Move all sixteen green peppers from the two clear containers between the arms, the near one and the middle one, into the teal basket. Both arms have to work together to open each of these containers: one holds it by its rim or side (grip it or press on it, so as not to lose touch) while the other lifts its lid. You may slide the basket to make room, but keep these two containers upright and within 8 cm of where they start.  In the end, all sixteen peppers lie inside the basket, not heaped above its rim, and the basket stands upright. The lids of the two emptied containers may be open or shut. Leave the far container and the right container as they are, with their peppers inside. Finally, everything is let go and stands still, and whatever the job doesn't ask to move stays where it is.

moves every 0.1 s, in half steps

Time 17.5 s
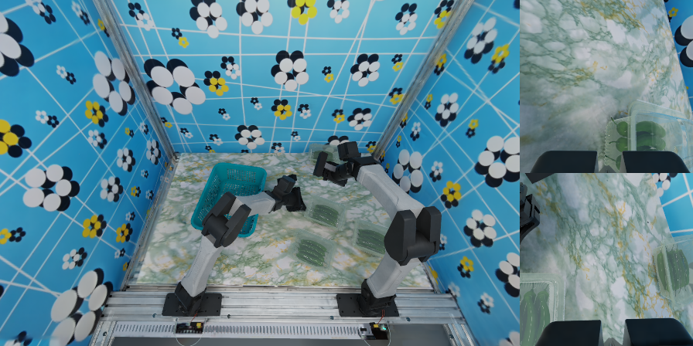C550 R577682393479585549534460585000 L549715374573561530568432474000

R469502421471494513500 L424430471
R470512411464494515540 L424406479507502495500
R469516405462496517540 L423394485509504491500
R478524412464498517540 L427406481509506493500
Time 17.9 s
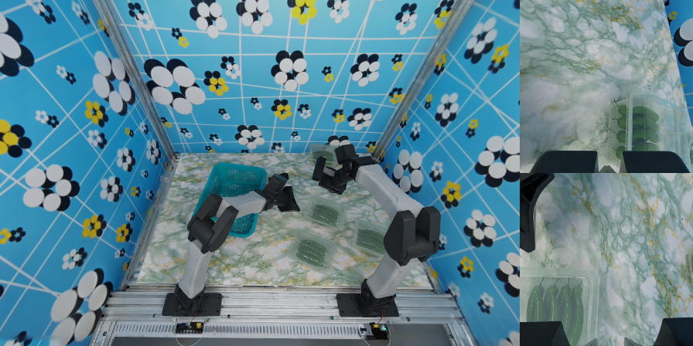C550 R574686384474590534533475591037 L539706372572562532569432476000

R485528420466498515526 L434426474507508495500
R491532429471498513508 L443446469504508496500
R495526441477500510500 L456464472502508498500
R498526452479500510500 L460468474502508498500
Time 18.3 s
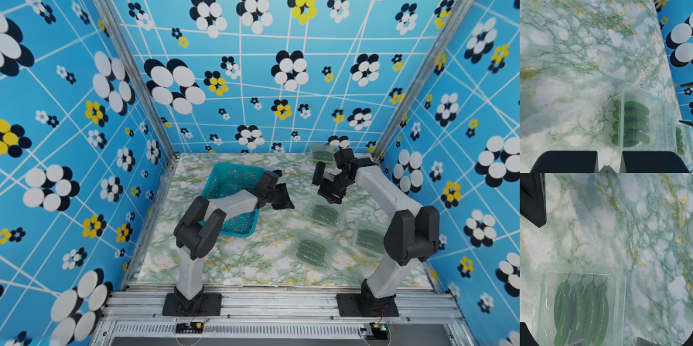C550 R573690377471592524532486594055 L533700370573561532568431476000

R498522458481500508500 L464466479502508498500
R500524460483500508500 L462462478504506496500
R502528462481500508500 L464458481504506496500
R504530462481500508500 L466460481506506497500
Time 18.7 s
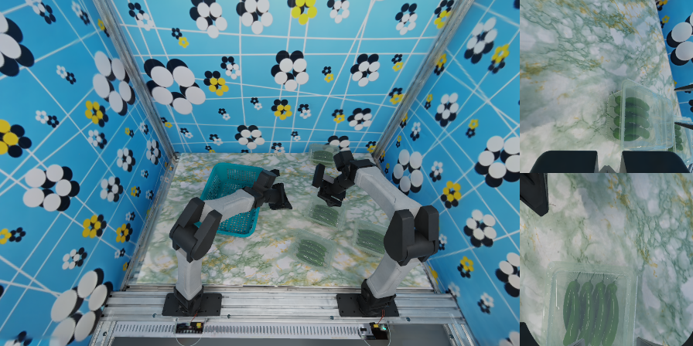C550 R572692374469593520532490594055 L531698369572562531569431476000

R503526466483500506500 L468462481504506496500
R507530467483502506500 L468466479504506496500
R507532467481500506500 L468468479504506496500
R507528471483500506500 L472472481504506496500
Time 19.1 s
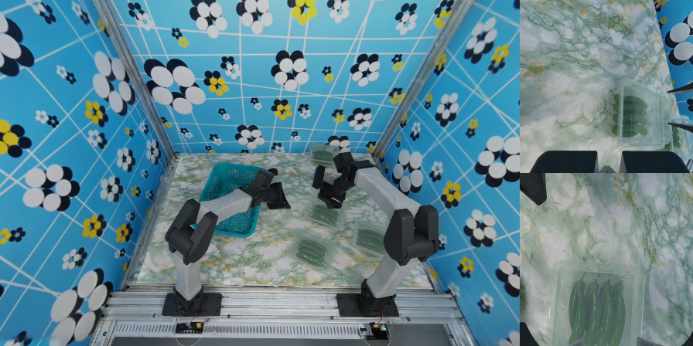C550 R572694373468593517532494595055 L529696368572562531569431476000

R506522474486500505500 L477474484504506496500
R506518476487500505500 L481476486504506496500
R506518476489500505500 L481476486504506496500
R506518478489500505500 L481476486507506495500
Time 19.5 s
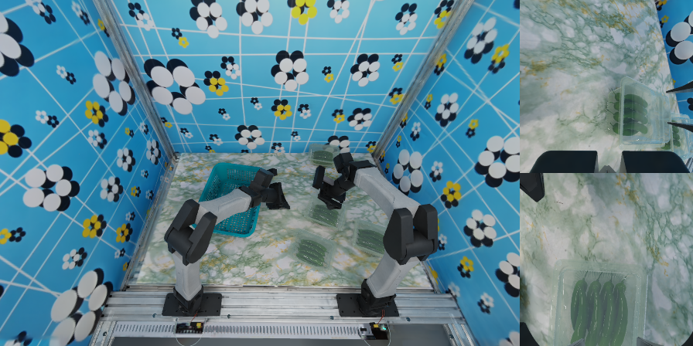C550 R572695372467593516532496595055 L528696367572562531569432476000

R506516478490500503500 L483476488507506495500
R505512484492500503500 L487476493507506495500
R501508490 L494480497506504497500
R501506494 L498490498
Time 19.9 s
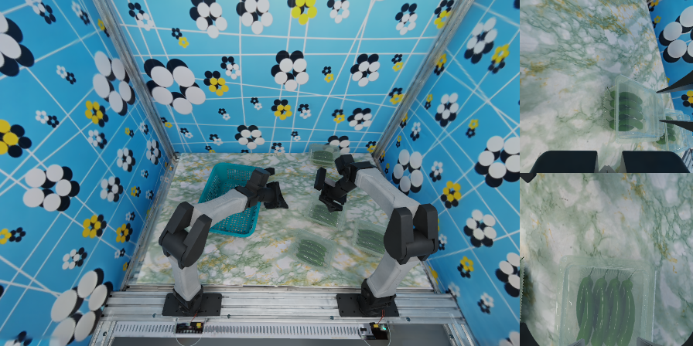C550 R573696370466593512532499595055 L526693366574560531567431473000

R500504496
L500504498
L500504500
hold
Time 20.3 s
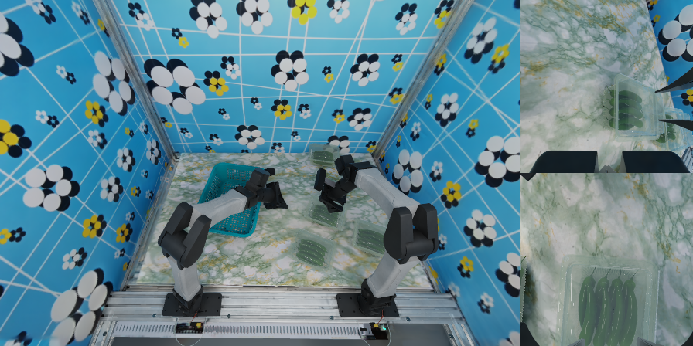C550 R573697370465593511532500595055 L526693366574560530567431473000

hold
hold
R525496516500504498460
R551494533500506496460
R570490547501508494460
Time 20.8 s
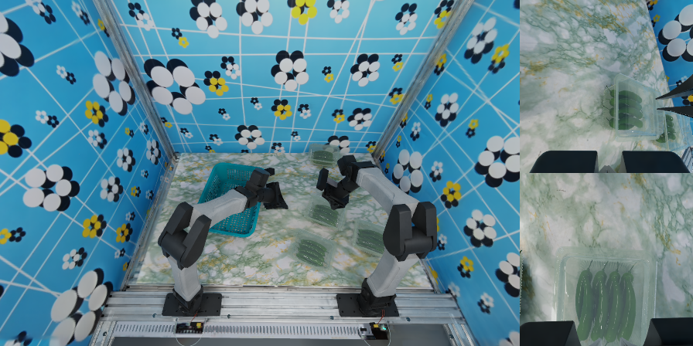C550 R577698371466594510535503594009 L526693366574560530567431473000

R577478561505508492480
R575476559503506490500
R575474557503504488500
R572486549503504488500
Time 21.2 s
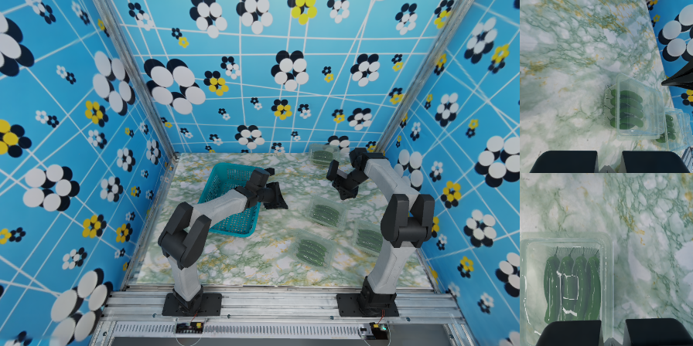C550 R587697379468594511539502592000 L526693366574560530567431473000

R568500543501504488500
R548520527501502490500
R528536519503500490500
R513542513505498492500
